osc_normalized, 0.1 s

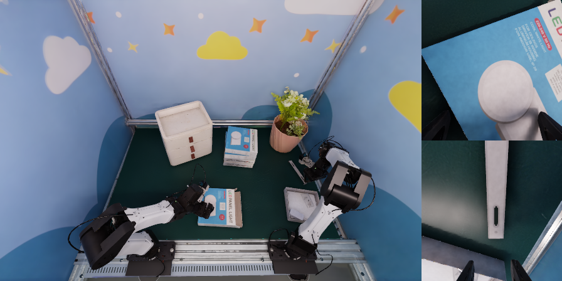R 316 -483 61, -2 0 -100, 28 -96 0, 37. L 191 79 37, 35 -49 -80, -51 -82 27, 93. Camera -127 59 897, 65 -1 -76, 0 -100 1

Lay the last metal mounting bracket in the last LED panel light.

[-0.002, -0.006, -0.001, 0.000, 0.000, 0.000, 0.19, 0.000, 0.000, 0.000, 0.000, 0.000, 0.000, -1.00]
